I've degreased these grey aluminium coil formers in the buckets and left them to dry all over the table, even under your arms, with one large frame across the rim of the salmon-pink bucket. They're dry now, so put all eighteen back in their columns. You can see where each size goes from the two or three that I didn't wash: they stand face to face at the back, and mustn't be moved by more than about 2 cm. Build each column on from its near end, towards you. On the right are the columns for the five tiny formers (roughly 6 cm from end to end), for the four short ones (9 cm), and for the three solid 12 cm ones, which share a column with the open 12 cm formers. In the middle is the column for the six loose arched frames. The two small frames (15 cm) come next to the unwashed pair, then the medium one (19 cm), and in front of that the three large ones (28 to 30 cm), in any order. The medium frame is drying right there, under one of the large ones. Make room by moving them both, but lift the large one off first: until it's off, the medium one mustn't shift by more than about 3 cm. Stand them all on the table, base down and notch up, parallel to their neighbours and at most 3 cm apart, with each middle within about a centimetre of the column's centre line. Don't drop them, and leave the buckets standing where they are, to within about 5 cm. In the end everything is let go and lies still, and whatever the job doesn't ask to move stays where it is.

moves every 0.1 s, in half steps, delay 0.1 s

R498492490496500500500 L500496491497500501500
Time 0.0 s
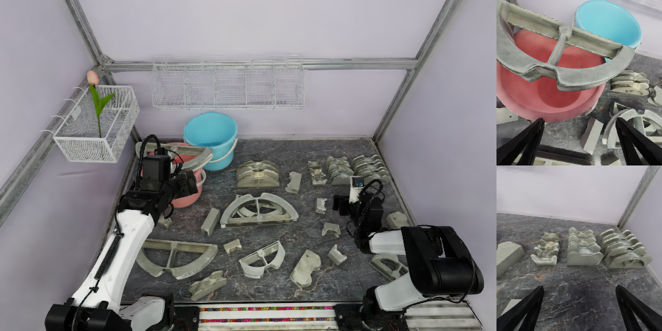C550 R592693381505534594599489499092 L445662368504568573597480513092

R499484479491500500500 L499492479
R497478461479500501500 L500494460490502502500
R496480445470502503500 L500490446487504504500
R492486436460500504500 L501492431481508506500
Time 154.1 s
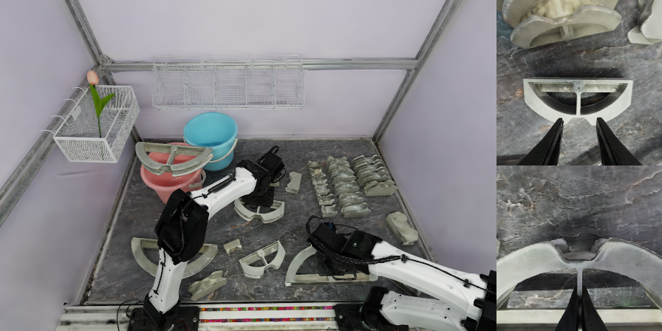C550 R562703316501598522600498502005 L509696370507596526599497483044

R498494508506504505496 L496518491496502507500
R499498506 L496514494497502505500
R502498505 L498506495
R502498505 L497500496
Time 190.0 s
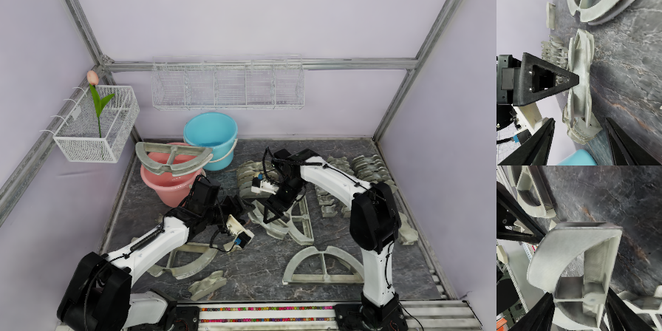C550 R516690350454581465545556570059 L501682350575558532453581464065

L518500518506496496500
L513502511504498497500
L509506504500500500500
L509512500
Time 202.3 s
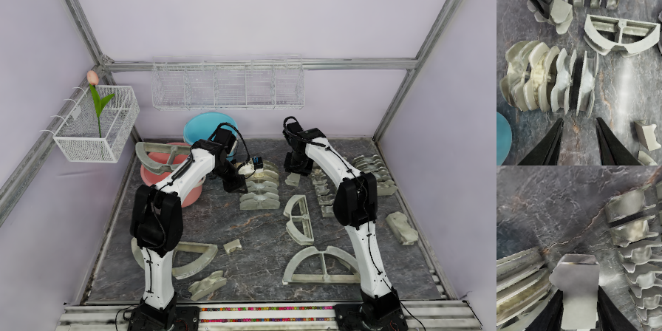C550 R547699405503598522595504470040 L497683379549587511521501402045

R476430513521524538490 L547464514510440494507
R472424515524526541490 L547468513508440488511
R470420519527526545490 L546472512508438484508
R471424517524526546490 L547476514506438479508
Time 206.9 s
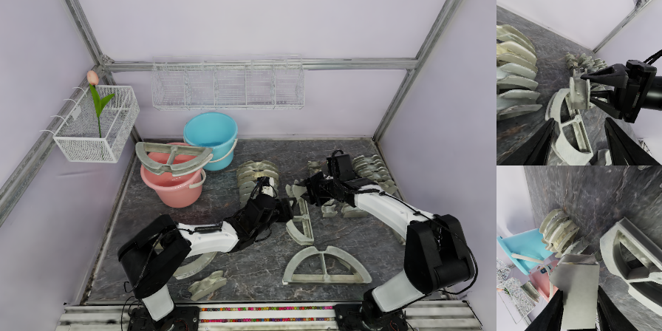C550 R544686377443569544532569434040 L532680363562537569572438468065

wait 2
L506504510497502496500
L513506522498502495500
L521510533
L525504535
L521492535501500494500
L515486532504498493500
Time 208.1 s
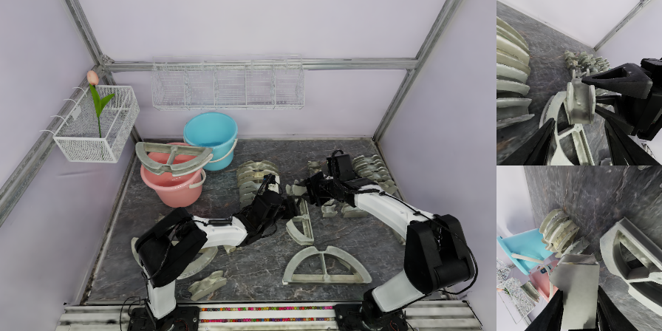C550 R544686377443569544532569434040 L537685367563538568571438468065

L512498517
L509492513502500496479
L507486513502500496479
L506484510503500495488
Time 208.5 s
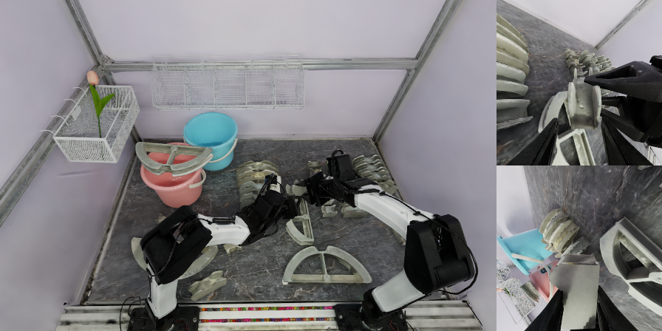C550 R544686377443569544532568434040 L538687368563539567572438469050

L504486509
L504490509
L504490509
L503490508
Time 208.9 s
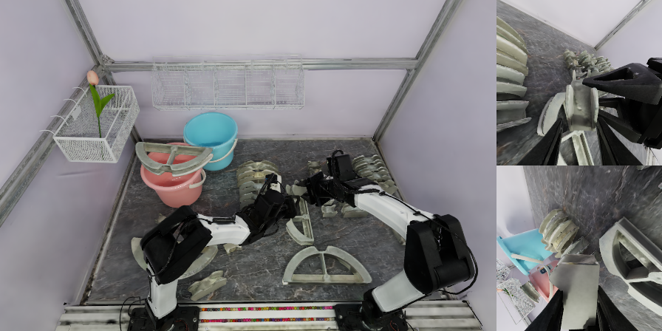C550 R544686377443569544532568434040 L539686369563538568572438469044

L501492507
L499494506
L497498505
hold
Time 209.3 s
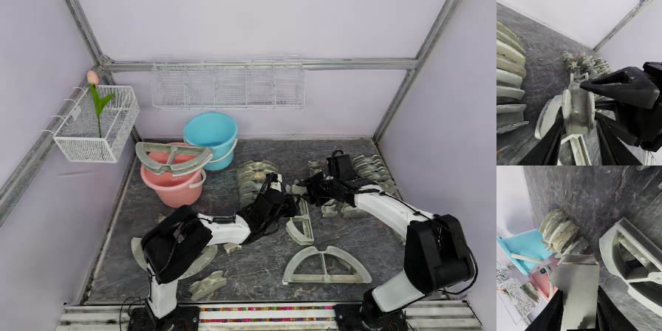C550 R544686377443569544532568434040 L539685370563537568571437468044

hold
hold
hold
L500502500497500501460
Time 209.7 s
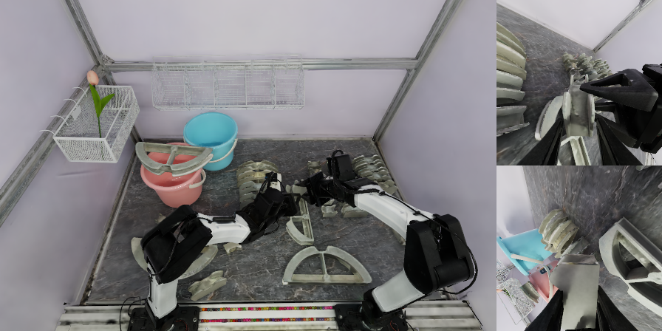C550 R544686377443569544532568434040 L539685370563537568571437468044

L500502500497500501460
L504488502502500496472
L504476504505500494472
R500500500500500500528 L508464506507500490472
R499500502500500500528 L510452507509500487490
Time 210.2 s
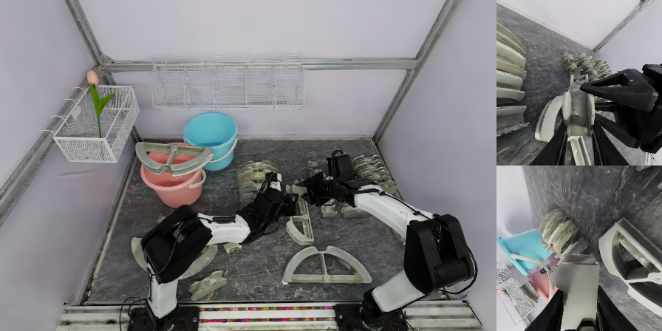C550 R544686377443569544532568434040 L539685370563537568571437468029

R500500500500500500525 L510452507509500487490
L509450509511500487490
R505498494 L506452510511498487490
R509492491 L505454512511498487490
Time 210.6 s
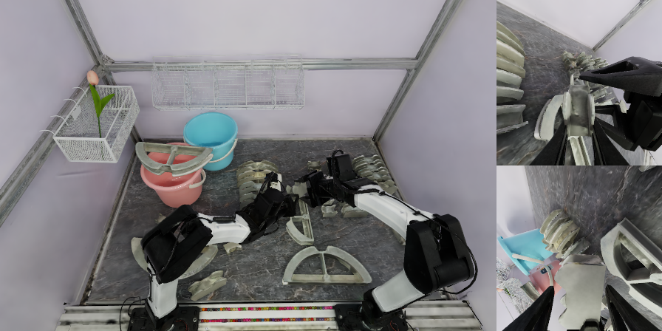C550 R544686377443569545532569435066 L539685370564537567570437468030

R516482486 L497456519513502491490
R524474479 L489456526516506495490
R529462470 L485446530526516506490
R529456465497498501500 L486436529535524515490
R527460460 L498430517544530520490
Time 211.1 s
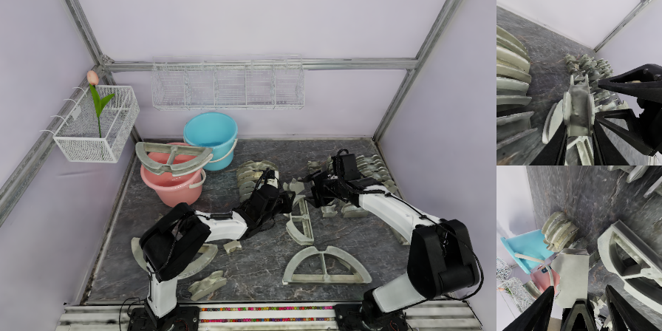C550 R547683375443569545532569435066 L536686373564538567572440465030

R526466457494496504500 L512420508548534520490
R524468461495496506500 L521414502553536520490
R521466463495498511500 L524412501557536520490
R521468463496500513500 L523414503560534519490
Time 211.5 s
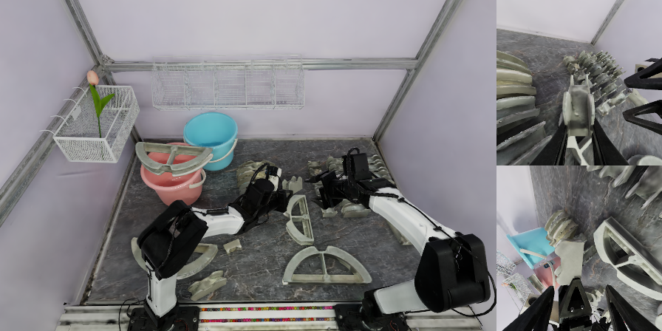C550 R551678371442568544531569434066 L535685375568539562573457447030

R517472462496500516500 L521420504560532519490
R520476461498502517500 L521424502561532517490
R521480459497502519500 L523428503561532517490
R520480461498502521500 L524432501561532517490
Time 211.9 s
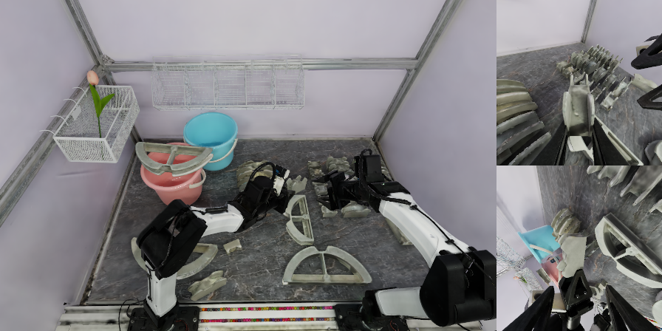C550 R555673368438564547525572435066 L537683374572538558567479429030

R520480461499504524500 L526436502561532517490
R515482461501504525500 L529442501562532515490
R513482464503506526500 L530448499562532515490
R506488479504508522500 L528450498563532516490
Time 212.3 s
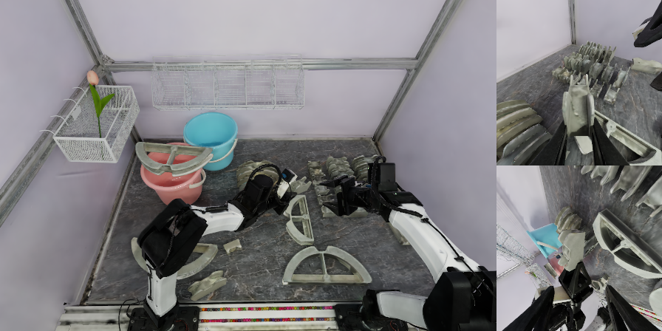C550 R560671363434557549516574435066 L539683374576537553556503417030

R502496492504510518500 L530448499564532514490
R493508501501508512500 L530444499565532513490
R488514505499506506500 L532442498566532511490
R486512502498502504500 L531442496565532508490
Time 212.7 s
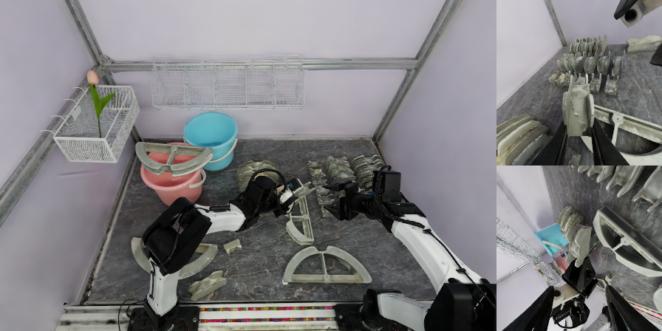C550 R560672361433552553509576436066 L541686372579537549541527413030

R487512500496500503500 L532444494565532508490
R492510498 L533446492566534506490
R496512498495502502500 L533448492566534506490
R497510496495502502500 L534448490564532505490
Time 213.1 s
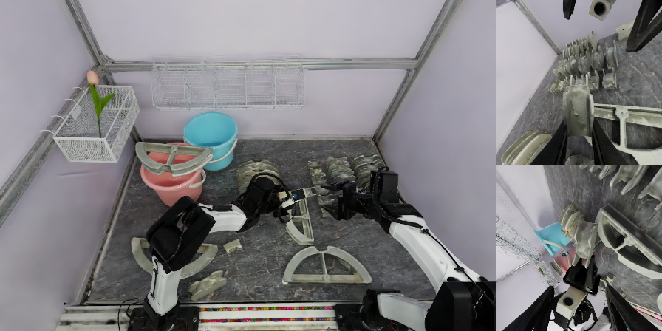C550 R559673362432551553508577437066 L542687371582536545526547416030

R497510496495502502500 L532446489561530504490
R497510496495502502500 L531444491554526500490
R497510496495502502500 L528446494542520496490
R497508496 L524450496532514494490
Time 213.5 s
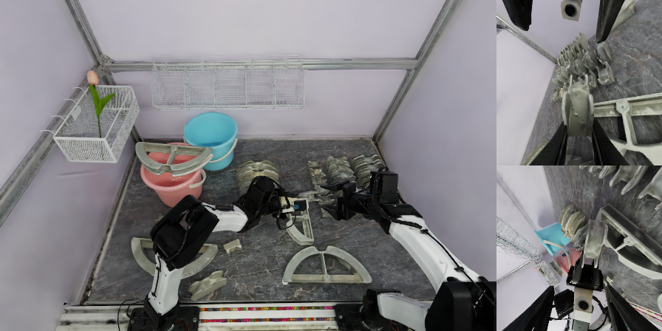C550 R559673362432551553508577437066 L544689370584535541508566426030

R498504499 L521456499524510492490
L521454499521508490490
L521450499518508487490
L521444499516506486490
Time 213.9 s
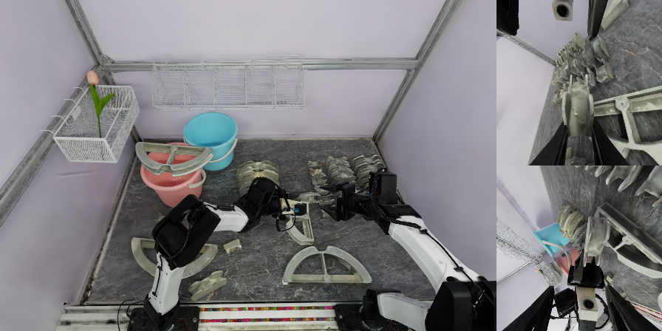C550 R558674361432551553507576435066 L544691370584536540504570429030

L521442499516506486490
L521442499516506486490
L521442499516506486490
L519446498514506485490
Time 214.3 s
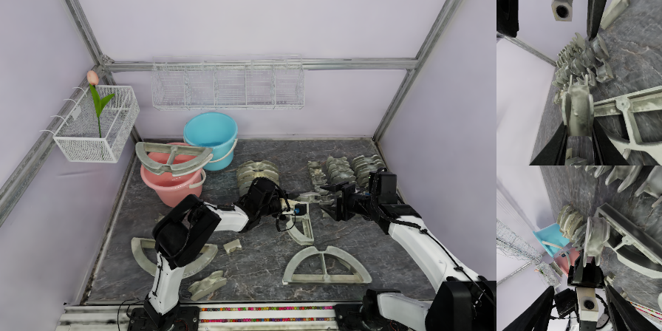C550 R558674361432551553507576435066 L545690370585535540504572430030

L513456496511504487490
L509470496506502492490
L504480497
L498488499
